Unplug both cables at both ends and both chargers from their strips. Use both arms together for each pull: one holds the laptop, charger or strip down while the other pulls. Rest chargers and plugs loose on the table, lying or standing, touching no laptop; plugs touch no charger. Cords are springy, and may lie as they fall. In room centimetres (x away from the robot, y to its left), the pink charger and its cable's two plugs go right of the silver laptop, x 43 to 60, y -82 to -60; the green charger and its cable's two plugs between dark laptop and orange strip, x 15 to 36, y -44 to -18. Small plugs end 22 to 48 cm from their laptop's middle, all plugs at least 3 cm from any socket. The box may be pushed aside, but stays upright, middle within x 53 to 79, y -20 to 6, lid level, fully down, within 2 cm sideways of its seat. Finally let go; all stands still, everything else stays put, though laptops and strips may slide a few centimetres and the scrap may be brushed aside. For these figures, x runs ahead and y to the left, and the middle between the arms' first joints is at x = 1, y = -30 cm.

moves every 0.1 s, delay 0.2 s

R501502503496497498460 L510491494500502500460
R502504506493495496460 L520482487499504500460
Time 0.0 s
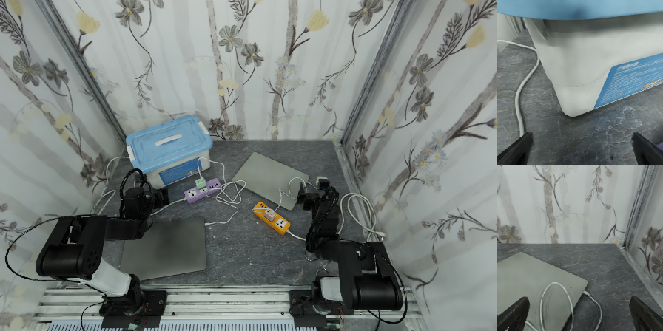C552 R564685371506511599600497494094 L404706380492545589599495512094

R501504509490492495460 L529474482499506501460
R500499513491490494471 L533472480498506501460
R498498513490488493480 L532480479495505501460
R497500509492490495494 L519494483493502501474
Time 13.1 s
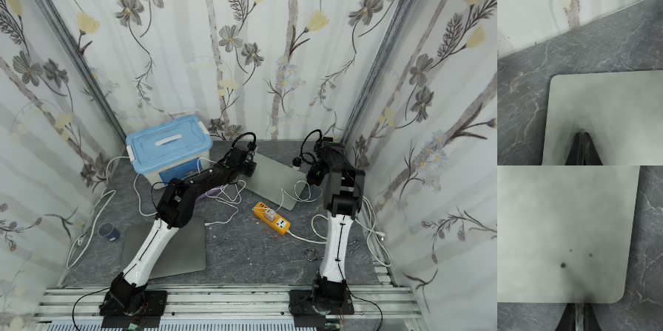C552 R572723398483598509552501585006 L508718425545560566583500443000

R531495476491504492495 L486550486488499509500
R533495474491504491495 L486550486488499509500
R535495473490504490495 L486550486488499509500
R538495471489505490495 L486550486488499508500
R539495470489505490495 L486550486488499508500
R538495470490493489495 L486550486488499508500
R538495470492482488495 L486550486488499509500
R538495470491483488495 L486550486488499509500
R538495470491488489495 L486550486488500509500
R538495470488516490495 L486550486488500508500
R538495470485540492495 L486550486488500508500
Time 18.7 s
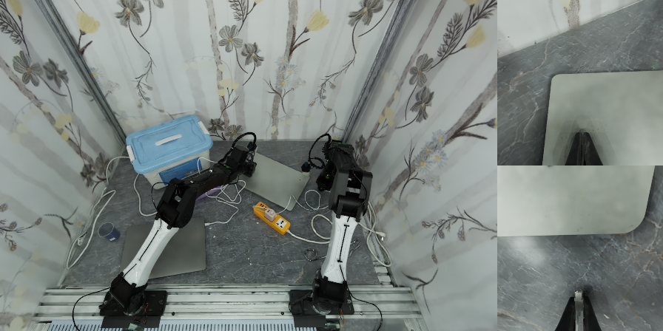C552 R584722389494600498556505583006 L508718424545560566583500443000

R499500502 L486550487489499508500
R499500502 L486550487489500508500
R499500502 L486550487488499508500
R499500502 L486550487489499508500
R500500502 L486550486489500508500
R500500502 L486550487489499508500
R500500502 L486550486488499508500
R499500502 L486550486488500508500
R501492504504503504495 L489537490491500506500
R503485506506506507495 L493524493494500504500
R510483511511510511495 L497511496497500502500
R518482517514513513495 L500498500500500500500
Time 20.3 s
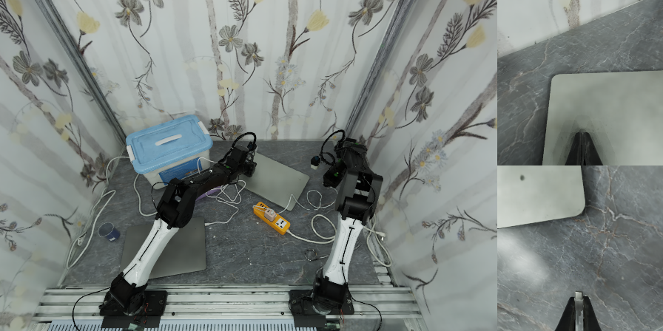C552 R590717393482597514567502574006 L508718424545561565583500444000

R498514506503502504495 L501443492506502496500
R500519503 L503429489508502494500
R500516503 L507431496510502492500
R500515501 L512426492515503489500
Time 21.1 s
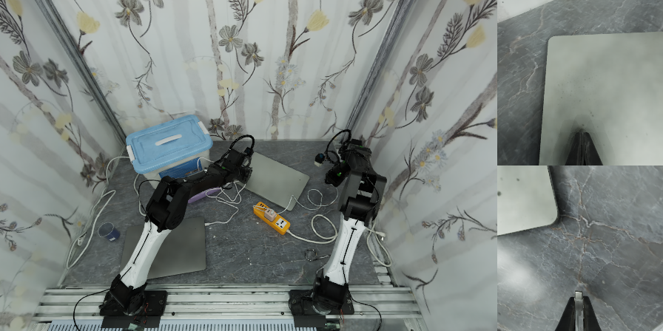C552 R591718396478595521569499573006 L502718411540572557582500443000

R499515497497500502495 L518427521519501486500
R499514496 L519426521519501486500
R500511497 L518429520518501486500
R501505498 L515432504517502487500
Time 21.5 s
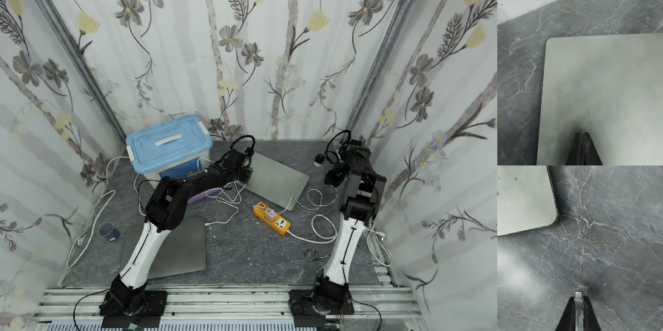C552 R590721396477595519569502573006 L503713412542569560582500442000

L511442487516502488500
R501498501 L507464484511502491500
R500498501 L505480477509502493500
R500498501 L503490475507501494500
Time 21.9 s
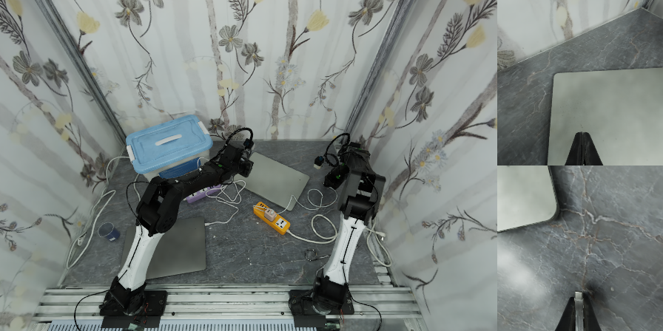C552 R591722395477595519569503572006 L505697408548558566581500441000

R500498501 L498494466506501495500
R500498501 L502488477507501495500
R500498501 L504479478509501493500
R500498501 L502478476509500493500
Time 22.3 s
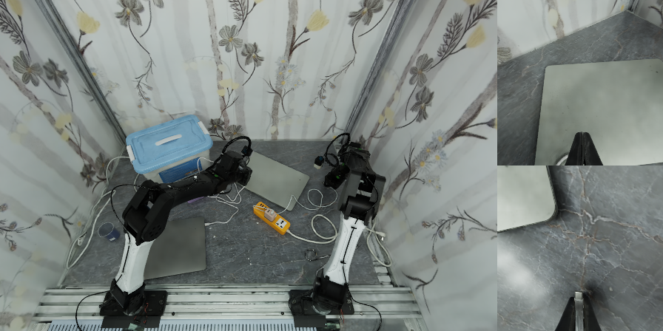C552 R591722396477595519569503572006 L504698397550557565579500439000

R500498501 L498484467508500494500
R500498501 L501487477507500494500
R500498501 L502485477507500494500
R500498501 L500486475507500494500
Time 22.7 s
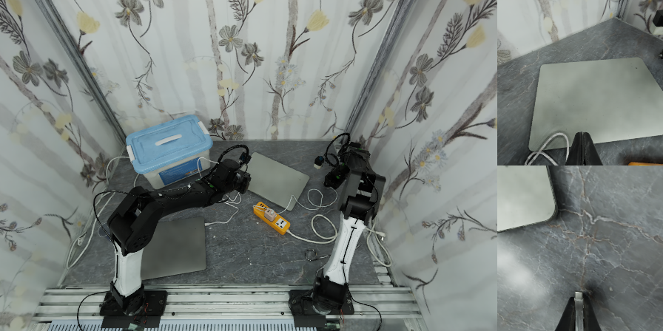C552 R591722396477595519569503572006 L503693386553552567578500438000

R500498501 L497488466506500494500
R500498501 L500487476506500494500
R500498501 L501486476507500494500
R500498501 L501489474507499494500
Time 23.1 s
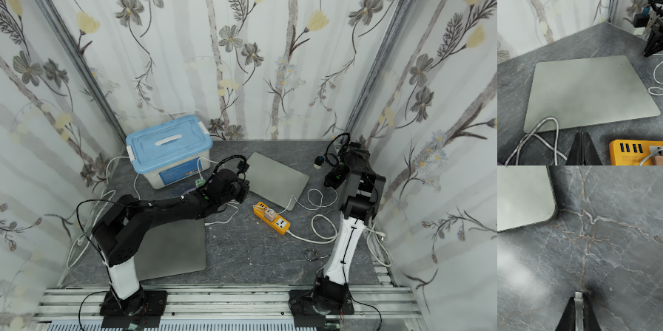C552 R591722396477595519569503572006 L502690375556548567577500436000

R500498501 L499493464507500494500
R500498501 L501492475506500494500
R500498501 L505496477506499494500
R500498501 L508501477507498493500
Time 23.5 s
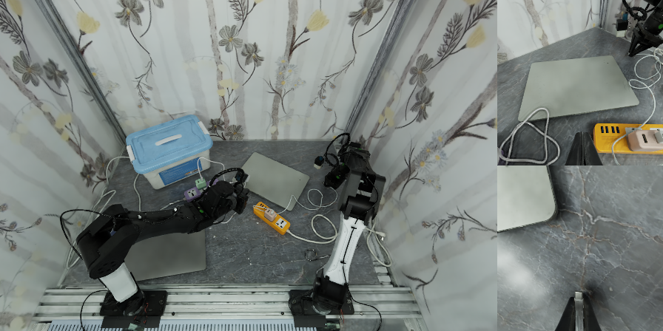C552 R591722396477595519569503572006 L502688363559544568575500434000

L511509467506499494500
L509507476505499495500
L512507484506498493500
L514508489507498492500
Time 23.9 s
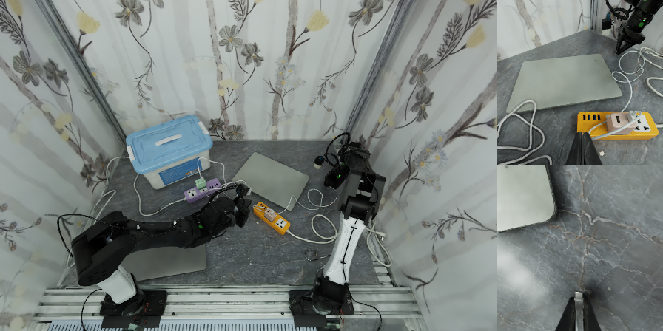C552 R591722396477595519569502572006 L505691352561541568574501433000

L515517487506498493500
L516526486504499496500
L509522494502498497500
L507518498502498497500
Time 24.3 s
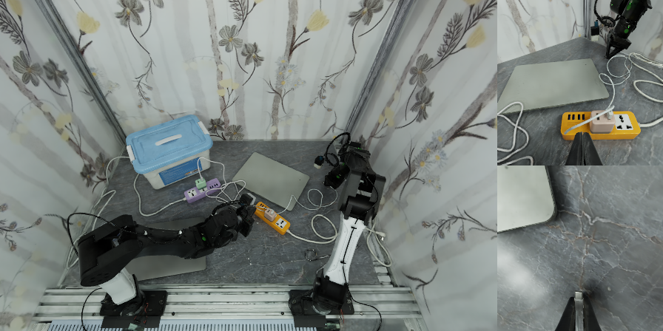C552 R591722396477595519569502572006 L509693347563534570574501433000

L506515499502498497500
L507519497502499498500
L507522496
L505521497
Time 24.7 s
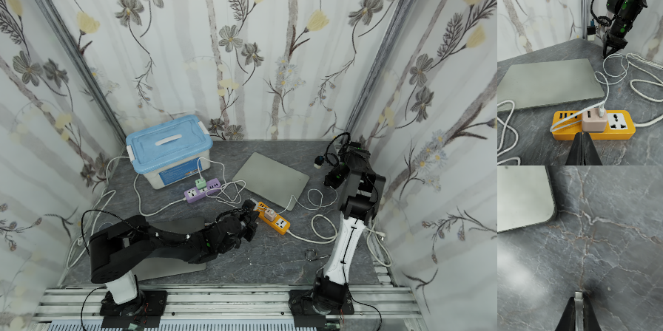C552 R591722396477595519569502572006 L512694345564531571574500433000

L504520497
L504519497501499499500
L504520497
L503519498
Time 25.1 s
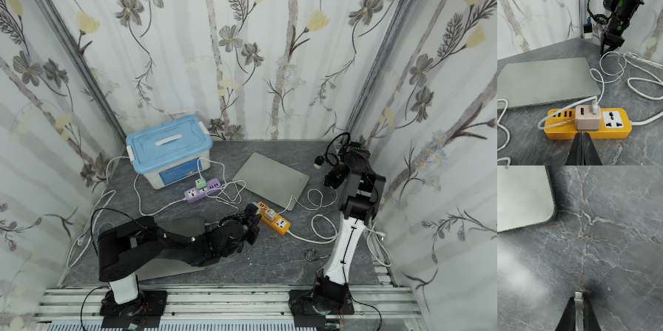C552 R591722396477595519569502572006 L514696344564530571574500433000

L501517500
L500514501
L500514501
L500515501
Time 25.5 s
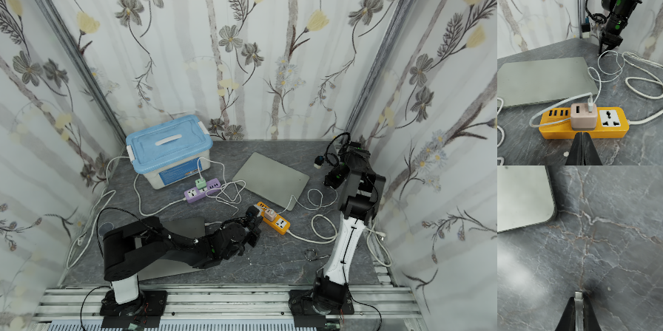C552 R591722396477595519569502572006 L514698343564529571574500433000

L500515500
L499513500
L499507500
hold
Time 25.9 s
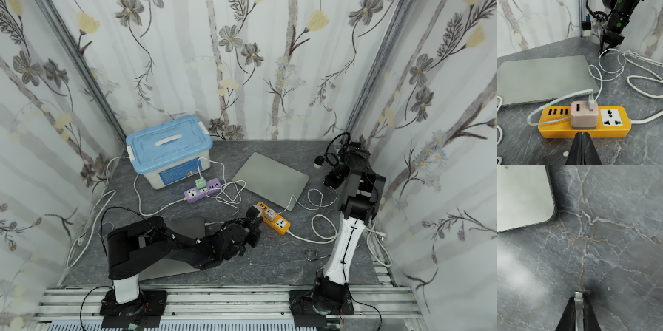C552 R591722396477595519569502572006 L514701343564530571575500433000

hold
hold
L499502500
L499503500
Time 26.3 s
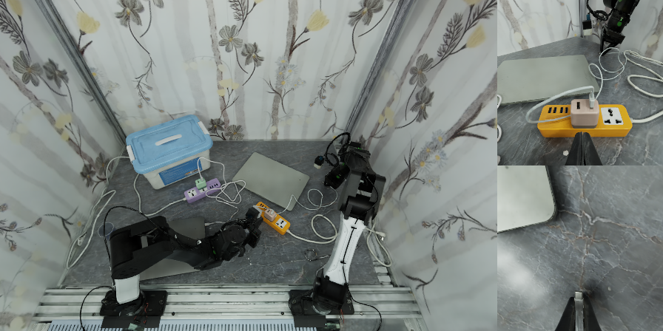C552 R591722396477595519569502572006 L515701343564529571575500433000

L499502500
hold
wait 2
R500500500500500500519 L500501500500500500540
R500500500500500500519 L500501500500500500540
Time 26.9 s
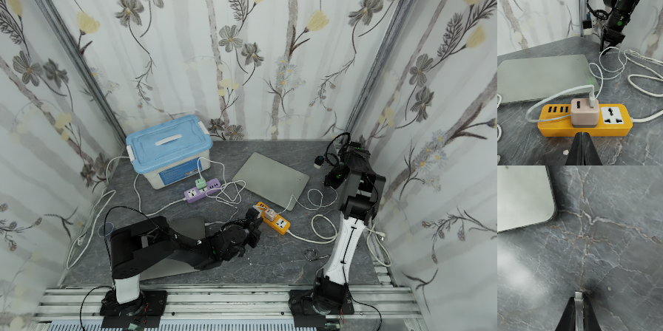C552 R591722396477595519569502572006 L514701343564529571575500433000

R500500500500500500514 L500501500500500500540
L500500500500500500524
L500500500500500500516
L500500500500500500505
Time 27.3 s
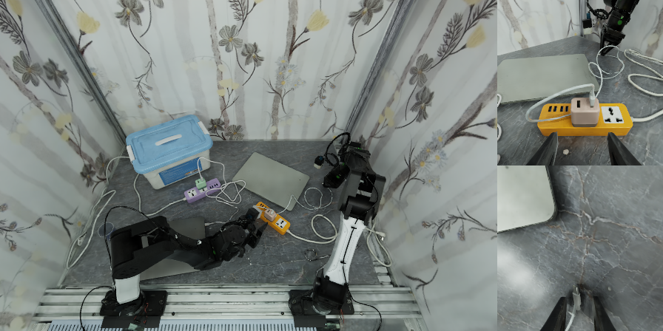C552 R591722396477595519569502572024 L514701343564529571575500433058

hold
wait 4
R503490498498505499500
R505480495496509499500
R506467492493515499500
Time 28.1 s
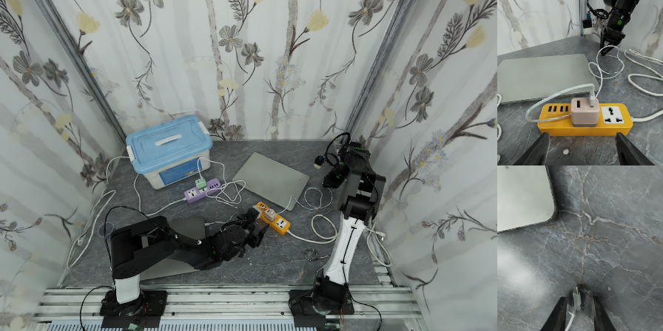C552 R591721396477595519569503572024 L514701343564529571575500433062

R507459488490519499500
R507466487490517498500
R500466481488519498500
R493468475485521499500
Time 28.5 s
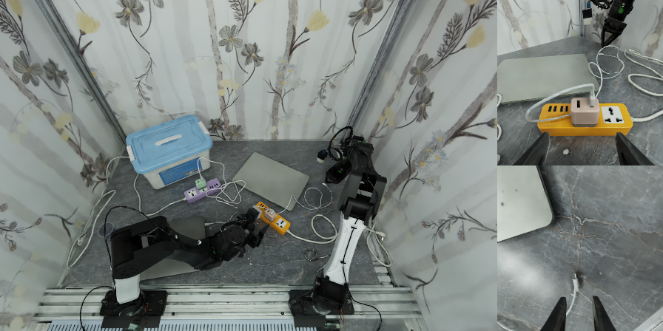C552 R592711397479596518578505563024 L514701343564529571575500433062

R493476478488517499500
R488476481488518498500
R482478480487520498500
R474476480486522498500
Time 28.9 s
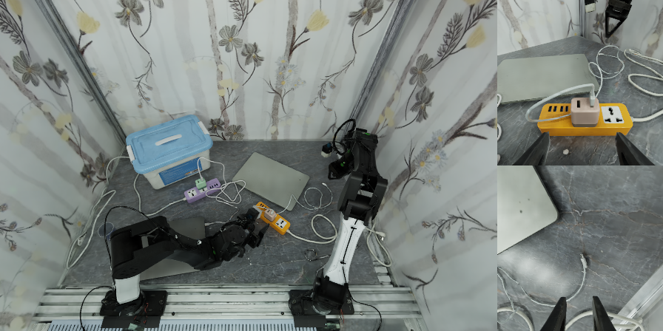C552 R591702392481598512587511548024 L514701343564529571575500433062

R469475478485524498500
R477480481488519497500
R477479480489520497500
R475479478488522497500
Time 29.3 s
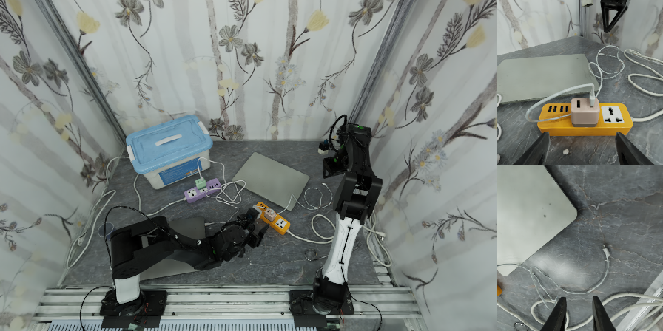C552 R580695388482598503595516528024 L514701343564529571575500433062

R481483481490518497500
R476483481491519497500
R472485476491521497500
R478488477491518497500
